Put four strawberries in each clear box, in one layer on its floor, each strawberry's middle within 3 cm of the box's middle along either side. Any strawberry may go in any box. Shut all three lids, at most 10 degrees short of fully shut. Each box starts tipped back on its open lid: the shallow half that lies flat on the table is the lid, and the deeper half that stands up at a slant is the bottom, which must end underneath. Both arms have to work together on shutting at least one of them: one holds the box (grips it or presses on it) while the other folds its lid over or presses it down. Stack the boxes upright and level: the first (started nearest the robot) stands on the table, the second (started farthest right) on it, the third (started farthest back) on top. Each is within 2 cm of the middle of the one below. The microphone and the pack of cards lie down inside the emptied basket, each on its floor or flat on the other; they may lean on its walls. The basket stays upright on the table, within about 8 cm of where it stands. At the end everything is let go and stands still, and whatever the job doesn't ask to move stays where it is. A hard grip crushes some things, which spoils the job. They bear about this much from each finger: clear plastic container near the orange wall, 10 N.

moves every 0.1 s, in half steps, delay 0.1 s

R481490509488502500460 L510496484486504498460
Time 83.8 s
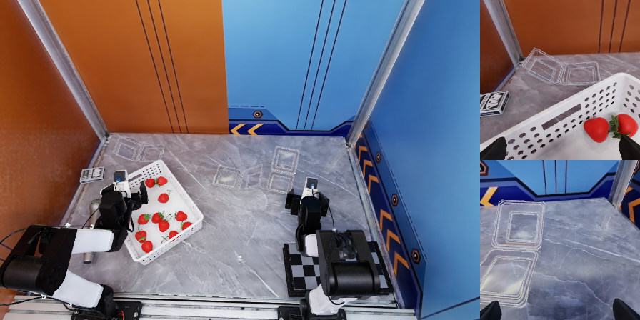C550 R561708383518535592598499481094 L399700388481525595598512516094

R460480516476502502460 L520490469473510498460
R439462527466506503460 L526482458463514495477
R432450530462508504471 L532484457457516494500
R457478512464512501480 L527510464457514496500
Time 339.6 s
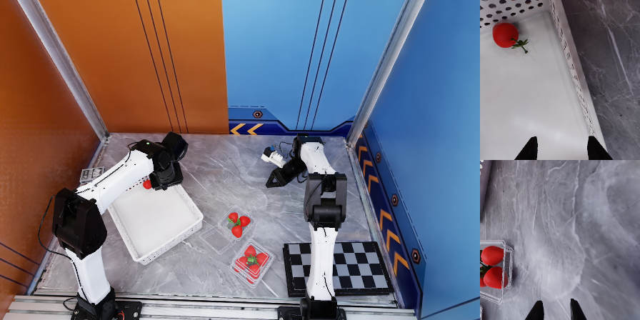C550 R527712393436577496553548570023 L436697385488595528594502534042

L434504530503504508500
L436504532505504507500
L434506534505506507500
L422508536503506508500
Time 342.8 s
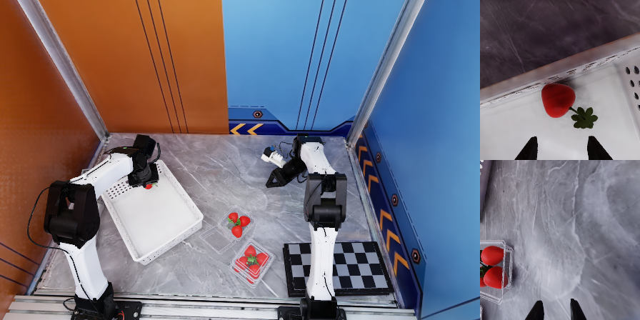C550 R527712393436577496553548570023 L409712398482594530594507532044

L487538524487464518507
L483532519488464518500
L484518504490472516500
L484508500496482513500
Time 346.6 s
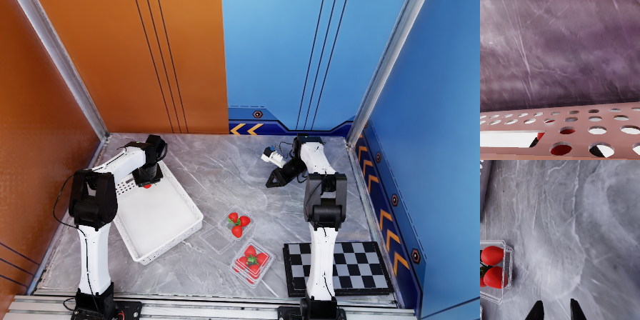C550 R527712393436577496553548570023 L406720403469594516585520549035

L546348469494520489500
L569364445490524487500
L585414429488522488500
L594452422488520490500
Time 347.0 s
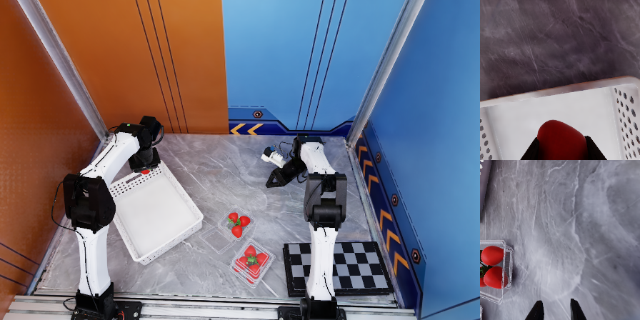C550 R527712393436577496553548570023 L411700403475595520589515543035

L592476426491514491500
L561486447493506493500
L560486453497504492500
L566484452499504492500
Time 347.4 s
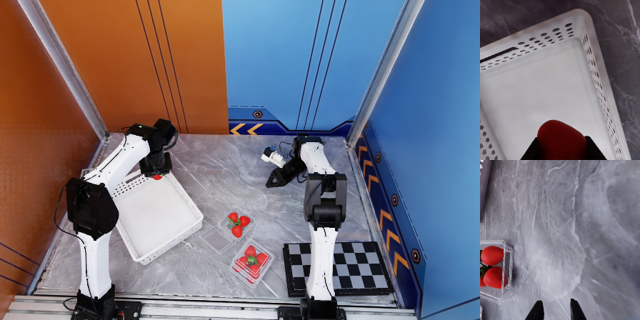C550 R527712393436577496553548570023 L425697395480596517593514534035

L577482444501504490500
L565478458503504492500
L565478458502504490500
L567480458502502490500
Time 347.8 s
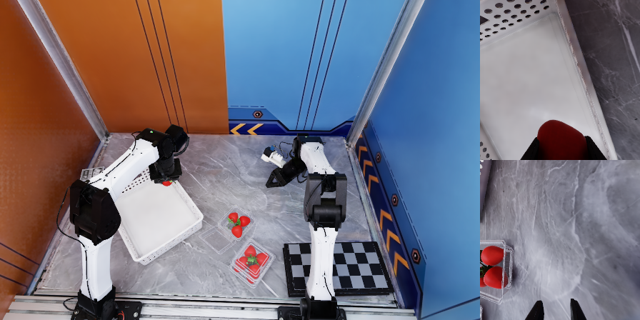C550 R527712393436577496553548570023 L435697388483597516595512530035

L575482448501504490500
L563480458501504492500
L566480456501504492500
L566480454501502492500
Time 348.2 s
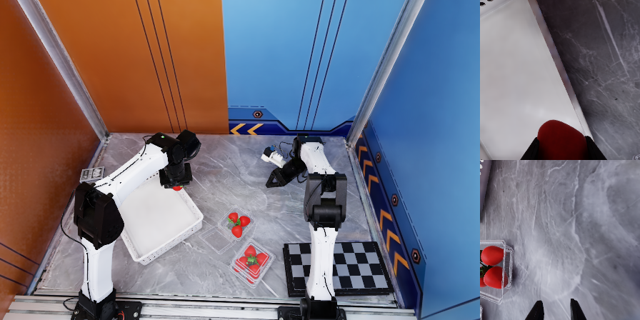C550 R527712393436577496553548570023 L445697383486598517596509527035

L573480447501504490500
L558478455501504492500
L560478455501504490500
L564478454501502490500
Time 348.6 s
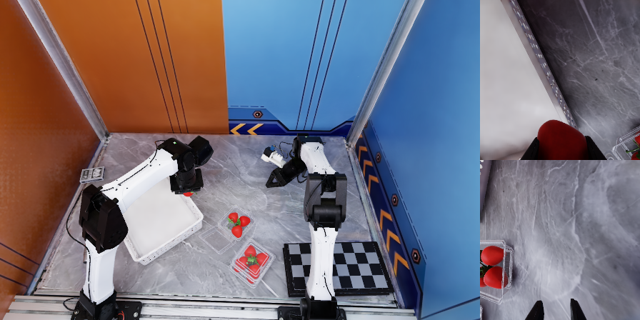C550 R527712393436577496553548570023 L455698377489598517597507524035

L573478449501504490500
L560476457501504492500
L565478458501504492500
L566482456499502492500
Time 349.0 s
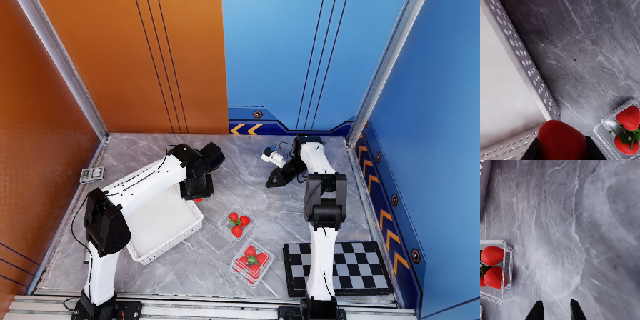C550 R527712393436577496553548570023 L465697371493598517598503521035

L576488452497502492500
L561496459495504495500
L560508457493504497500
L562514452493504497500
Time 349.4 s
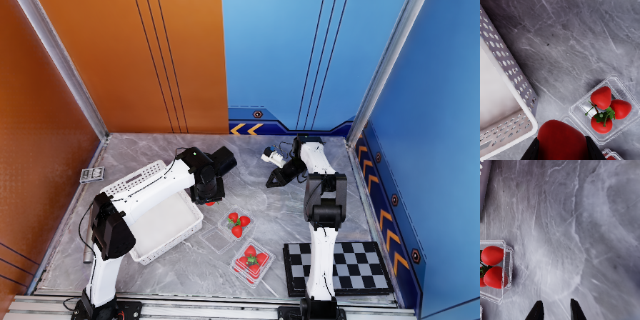C550 R527712393436577496553548570023 L476694366498598519598498518035

L574512451495504495500
L561508459495504495500
L546534469494502499500
L533560479491500505500
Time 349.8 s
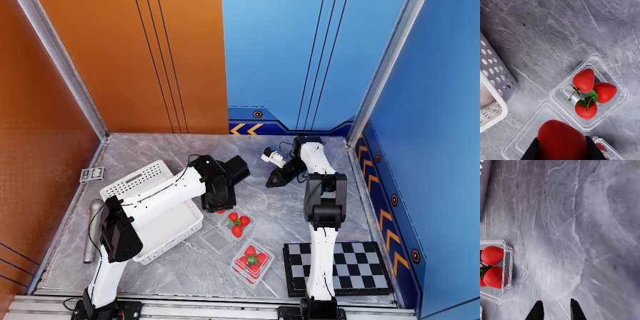C550 R527712393436577496553548570023 L485696360501598518599497515035

L528580484491500507500
L520598485489500510500
L514592486489502510500
L513578490493502507500
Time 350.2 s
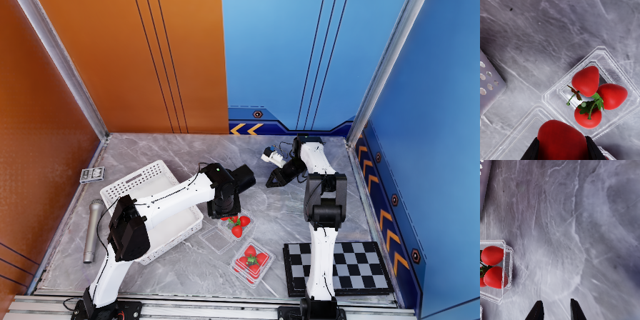C550 R527712393436577496553548570023 L487707359496599514599502516035

L513562494495500505500
L509548493
L507542493
L505538491
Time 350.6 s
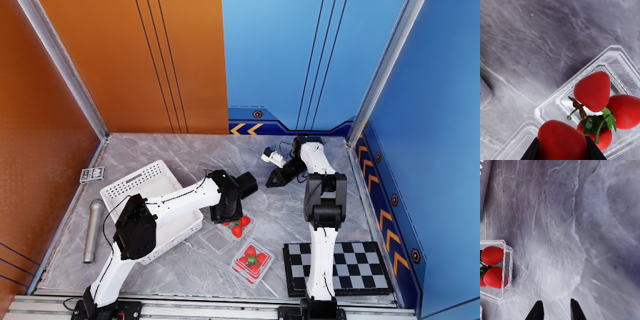C550 R527712393436577496553548570023 L487715359494599512599504516035

L505536493
L505534493
L505534493
L503536492494502503500
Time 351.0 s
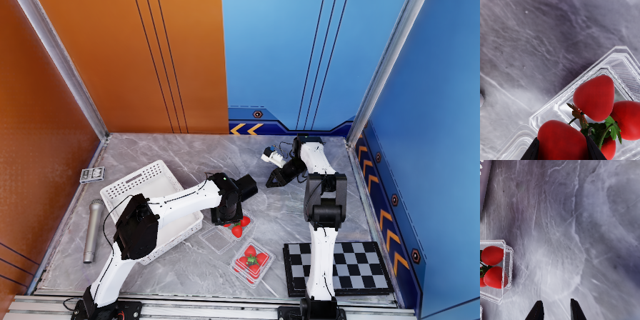C550 R527712393436577496553548570023 L488718359495599512599503516035

L503536492494502503500
L502530490494502503500
L501524490496502503500
L501518490
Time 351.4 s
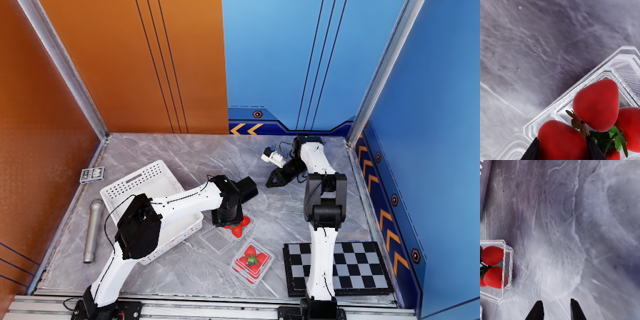C550 R527712393436577496553548570023 L488721359495599512599503516035

L501516490
L501512490
L501512490497502505500
L499512490497502505500
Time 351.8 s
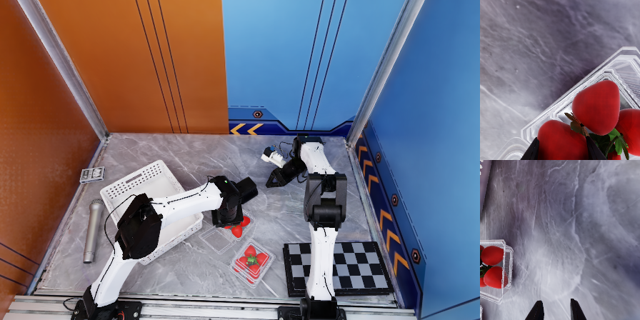C550 R527712393436577496553548570023 L488722359495599512599503516035

L499510492
L499508494
L499504494
L499498496
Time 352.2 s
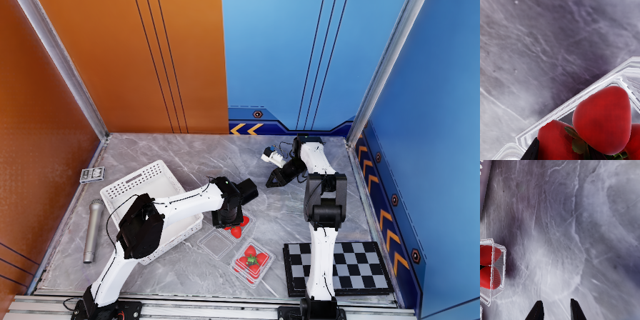C550 R527712393436577496553548570023 L488723359493599511599505516035

L499496496
L500496498
hold
L500496500
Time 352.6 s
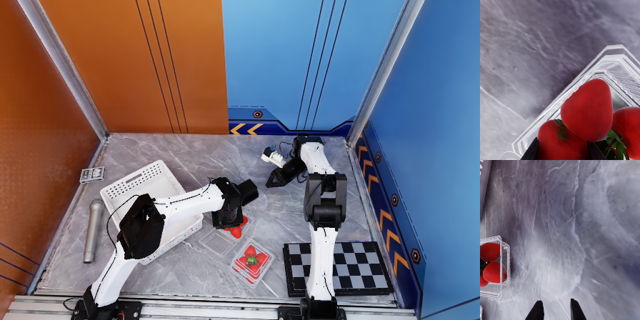C550 R527712393436577496553548570023 L488724358493599510599506515035

L500496502
L502496502
L502496502
L502496502
L502496502
L502496502
L502496502
hold
L502496502
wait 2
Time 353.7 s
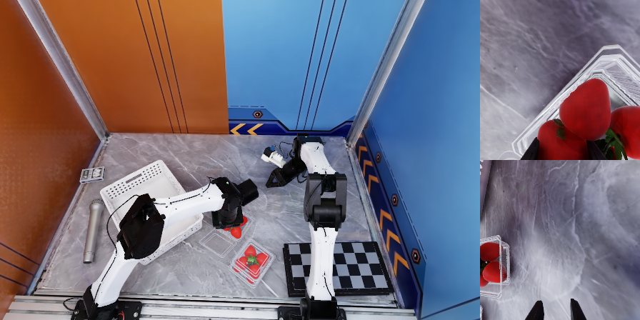C550 R527712393436577496553548570023 L488723358493599510599506515035

hold
L500500500500500498514
L500498500500500498508
hold
hold
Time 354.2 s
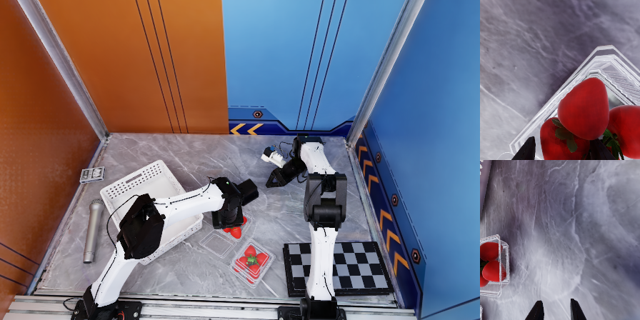C550 R527712393436577496553548570023 L488723358493599510599505515044

hold
hold
hold
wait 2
L500482498
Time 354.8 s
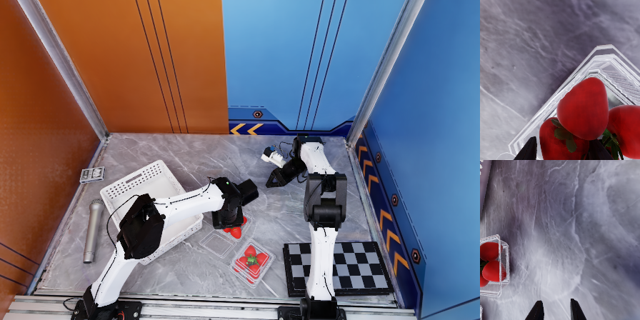C550 R527712393436577496553548570023 L488724358493599510599505515043

L502462498
L501438496504504499500
L504414497506506497500
L501398494510512497500
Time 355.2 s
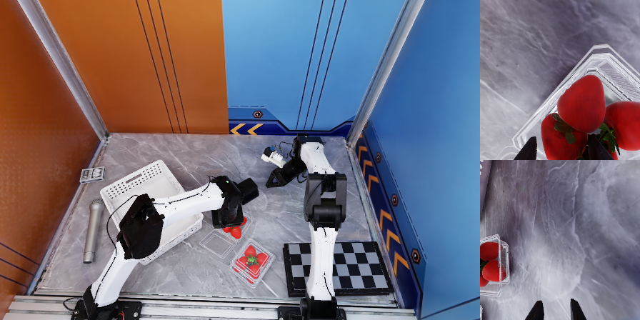C550 R527712393436577496553548570023 L488721358493599510599505515043

L497390492514514498500
L493408491512514500500
L486424486514516502500
L479440479516518502500
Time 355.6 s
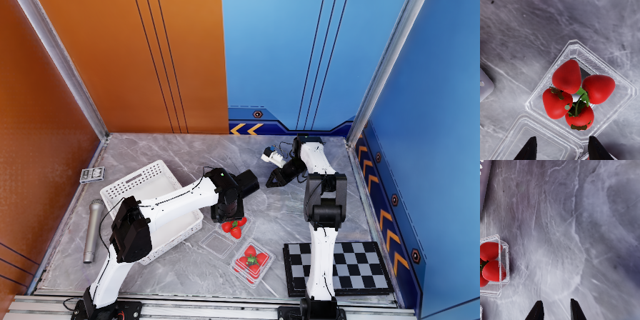C550 R527712393436577496553548570023 L490706357498599515600500510043

L473454468524526500500
L472464464530532498500
R486504484 L479474465537538492500
R473506466 L485482468541538488500
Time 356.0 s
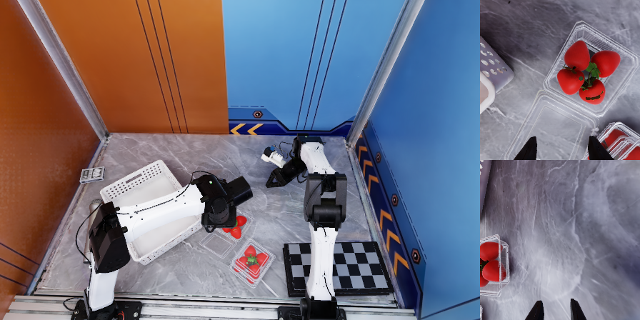C550 R527713393436577496553548570023 L484701349500597522600501496043

R456506446502496500500 L490488473540536486500
R441490444508496501500 L497486478540534484500
R446480461514496500500 L507484491534526485500
R448484463514498502500 L506484489534526485500
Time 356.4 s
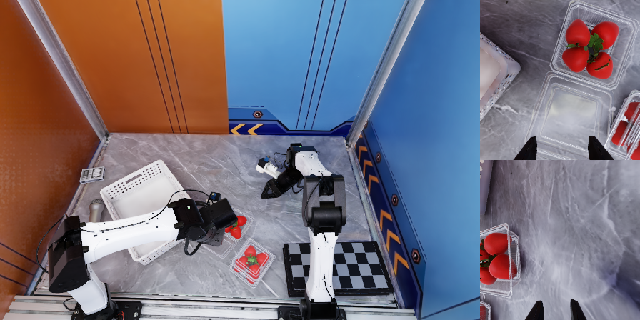C550 R521717382437577490552551569023 L478701339509593534597499477043

R452492465512498502500 L504486487532524487500
R456496460508500501500 L499488482531524489500
R457494468508500501500 L499484482531524489500
R463490479510500502500 L500484484530522487500
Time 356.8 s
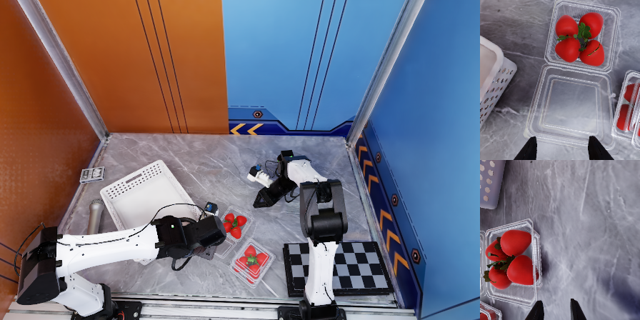C550 R514717374437577490550550571023 L476701334519588543593498464043

R470488486510502502500 L498486484529520490500
R479488493508502501500 L503484493525514490500
R486486500508502501500 L508484499523512491500
R491486505508502501500 L508486501521510491500
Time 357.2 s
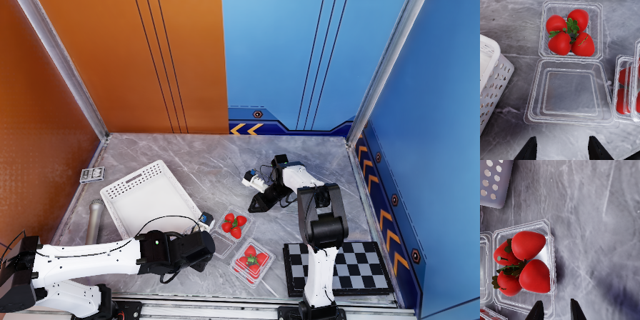C550 R510718370437577491550549571023 L473701329527583548588498453043

R495488505506502501500 L504488497519510493500
R496488503 L504486497517510493500
R496488503 L506486497517508493500
R496488503 L504486497515508494500
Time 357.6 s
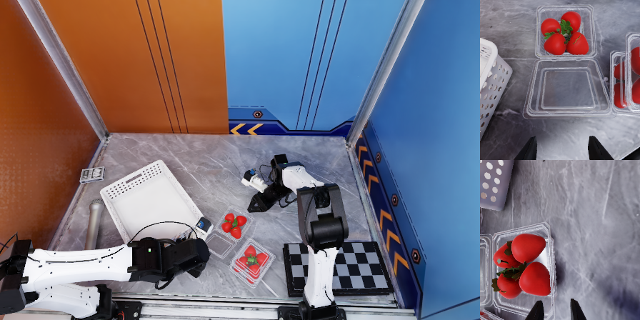C550 R510718370437577492550549571023 L472701327531580551585500448043

R496488503 L506488499515506494500
R496492501 L507488505511502494500
L509488509509500495500
L510488511507500495500
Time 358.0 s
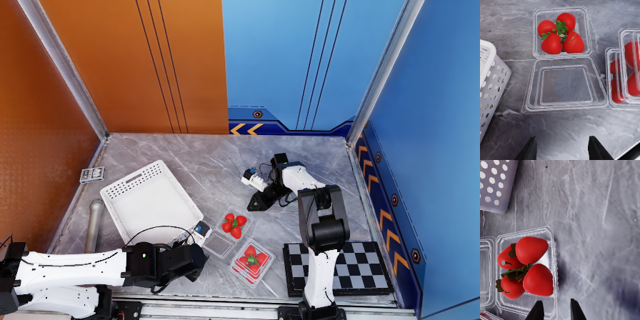C550 R509716371436577494550548572023 L472700325534578552583500445043

L510490511507500495500
L507490509507498495500
L507492507506498497500
L503494506
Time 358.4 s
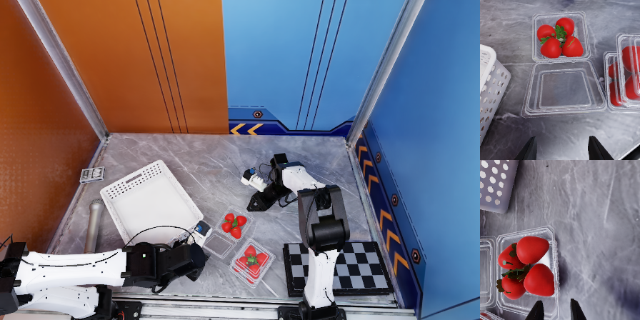C550 R509716370436577493550548572023 L472700326535576554583500445043

L503496504
hold
hold
hold
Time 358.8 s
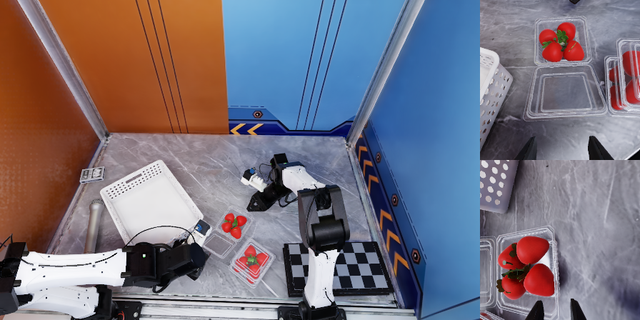C550 R509716370436577493550548572023 L473699326536575555584501445043

R484516500500496500500 L504518497502498498500
R467530497500492500500 L505536495504498497500
R461540496500492500500 L505556495506496497500
R467548497 L506562497504494497500
R478550499 L508552501503492495500
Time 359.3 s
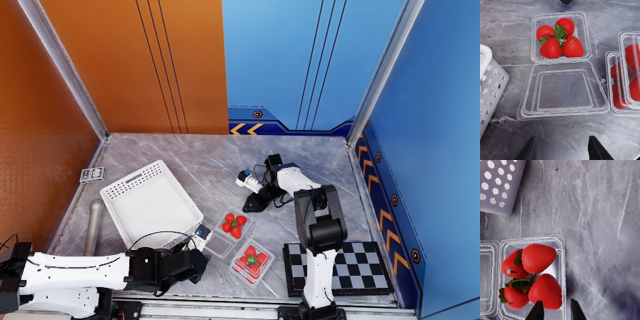C550 R504717369436577492547546575023 L473704325536574557583502445043

R484546504 L510538501503492493500
R490536503 L508522501503494493500
R494528503 L506522501501496494500
R498526502 L502522502
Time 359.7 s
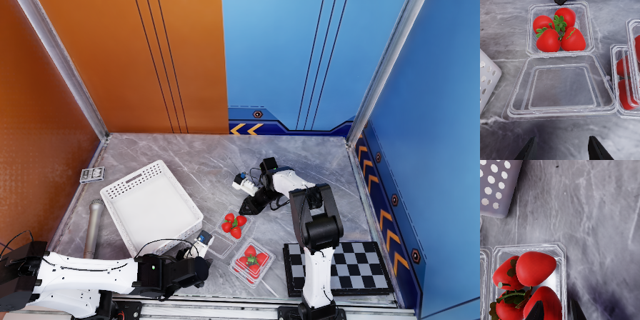C550 R501721369436577492546546575023 L474710325536572559584502446043

R500524502495502497500 L500528502
R502524500493500497500 L498530500
R502524500493500497500 L498530500
R502520500 L496528501
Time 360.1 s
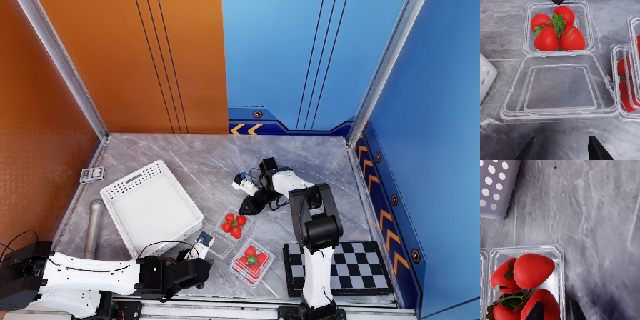C550 R501722369436577492547547575023 L474712325537571559584501446043

R500510502 L498522500
R501500504 L496518501
R499496504 L496514501
R499496504 L494514501
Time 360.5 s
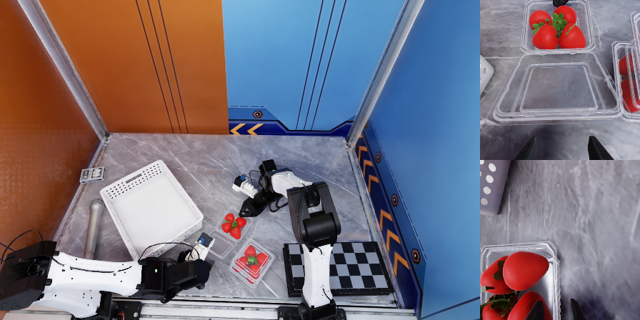C550 R502724369437577490548548574023 L475714325538571559584500446043

R499496504 L494514499
L494514499
L494514499
L496508501
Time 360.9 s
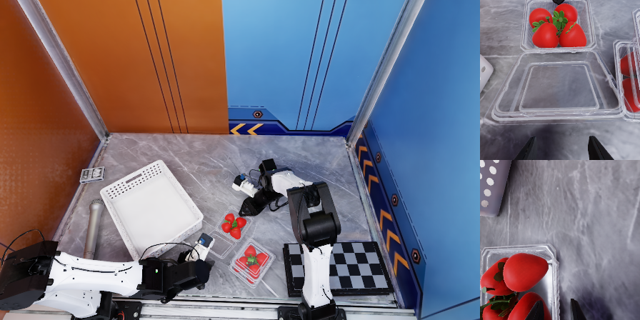C550 R501724370437577491547548574023 L474715325537572559585501447043

L498504500
hold
hold
R500500500500500500486
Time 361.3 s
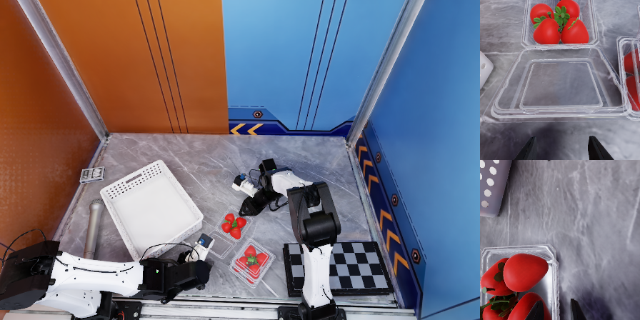C550 R501724370437577491547547574023 L474715325536572559585501447043

R500500500500500500486
R500500500500500500493
hold
hold
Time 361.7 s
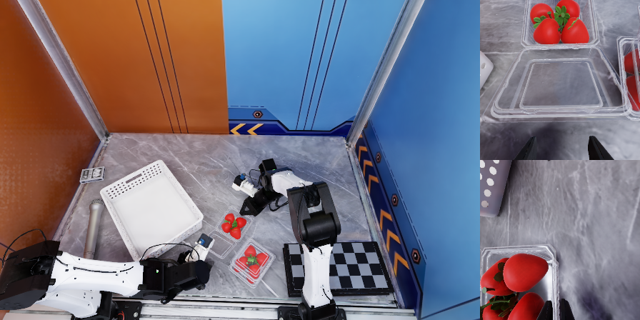C550 R501724370437577491547547574008 L474715325536572559585501447043

hold
L508500511
L514500524
L521496531
L530486536
L537464529
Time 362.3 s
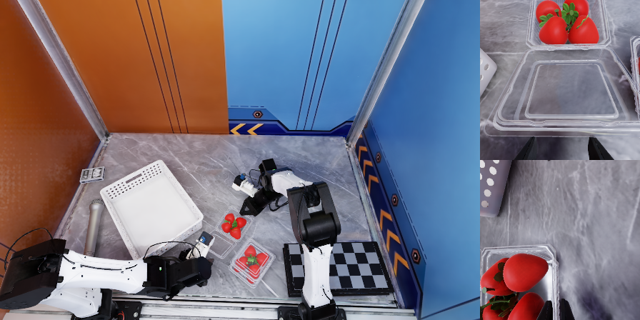C550 R501724370437577491547547574008 L474717328533573560586503449043

L536450525499506494500
L532444524497506496500
L526444524
L530442536496506503500
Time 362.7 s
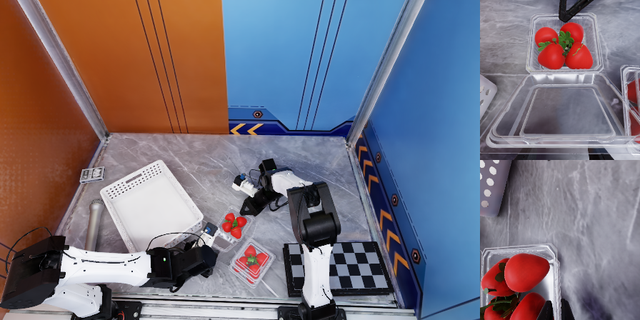C550 R501724370437577491547547574008 L478711333535571561586501449043

L535442545496506503500
L528458536497506505500
L530472540497508505500
L535482547495508507500
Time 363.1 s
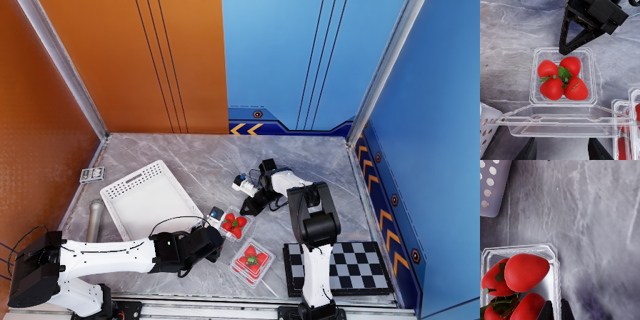C550 R501724370437577491547547574008 L483703341535571561587500450043

L533486546497508505500
L537490547498508500500
L534496539498508500500
L539498543498508498500
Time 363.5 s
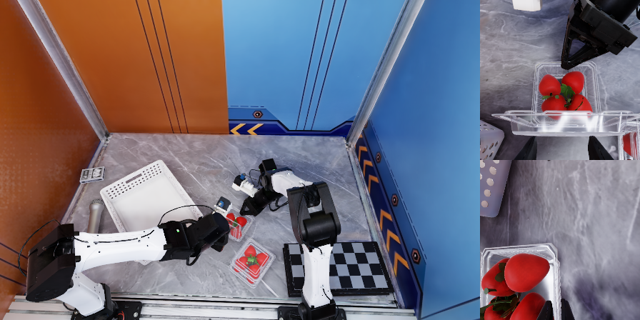C550 R501724370437577491547547574008 L487703348533573560587502450043

L538492537499508496500
L535490531499508494500
L532490526499506494500
L531492522499506494500
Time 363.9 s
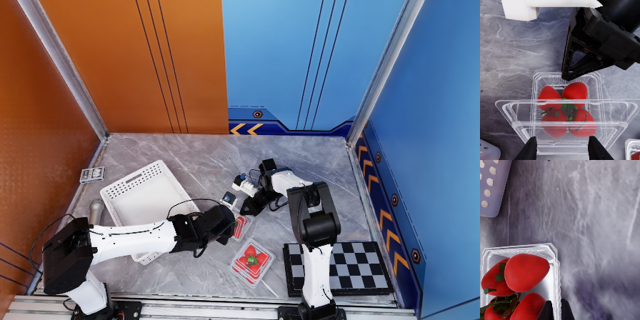C550 R501724370437577491547547574008 L490705354532574559586503450043

L527494520501506494500
L525494519501506494500
L523492521501506494500
L526490523501506494500
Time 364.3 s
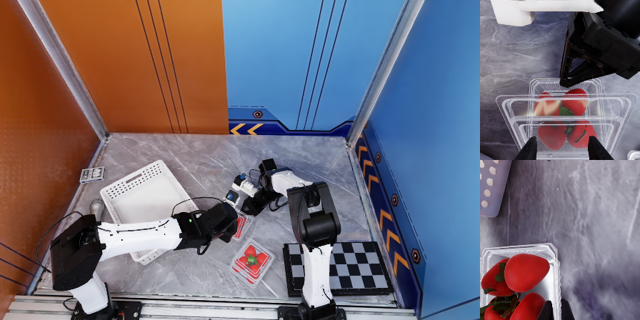C550 R501724370437577491547547574008 L492706356532574559586503449043

L525488519501504494500
L522486515501504494500
L520486509501504494500
L515484508499506494500
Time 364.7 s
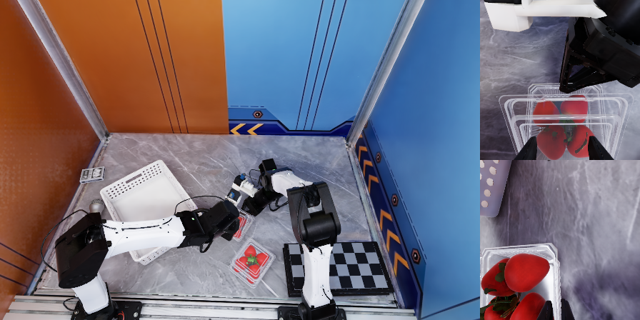C550 R501724370437577491547547574008 L493707358532574559586503449043

L515484508499504494500
L515484508499504494500
L515484506501504494500
L511488504
